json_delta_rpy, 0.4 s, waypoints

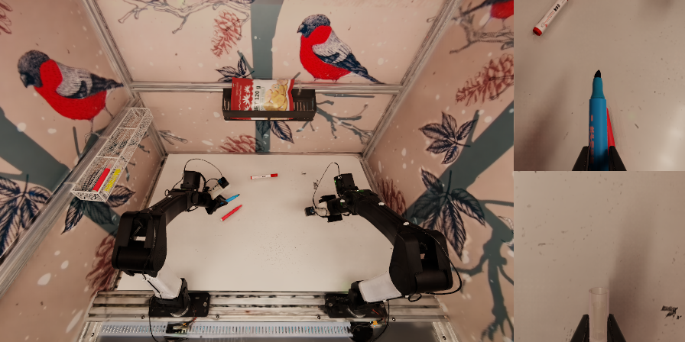R 322 -218 96, 28 34 -90, 92 18 36, 14. L 369 183 96, 34 -62 -70, -85 -53 5, 14. Camera -100 46 874, 64 0 -77, 0 -100 1

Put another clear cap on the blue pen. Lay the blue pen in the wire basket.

{"right": {"position": {"x": 21.6, "y": 147.6, "z": 44.8}, "rotation": {"roll": 7.2, "pitch": -24.9, "yaw": -4.2}, "grip": 0.00}, "left": {"position": {"x": -42.0, "y": -55.9, "z": 44.4}, "rotation": {"roll": -8.0, "pitch": 14.9, "yaw": -17.6}, "grip": 0.00}}
